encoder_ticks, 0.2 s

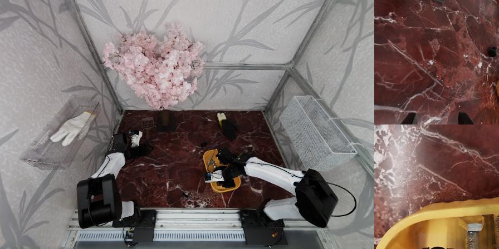R joints 41 80 44 -46 -15 -54, 156 -113 66, -6 29 -95, 99 11 -3, 15. L joints 14 78 42 -20 40 -5, 324 267 124, 54 -54 -65, -10 -80 59, 33. Camera -115 61 880, 63 -1 -77, 0 -100 1
2514,2958,2549,1529,1878,1429,15,2203,2939,2522,1817,2508,1988,33

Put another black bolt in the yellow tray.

2497,2976,2518,1592,1838,1376,0,2203,2939,2522,1817,2508,1988,34
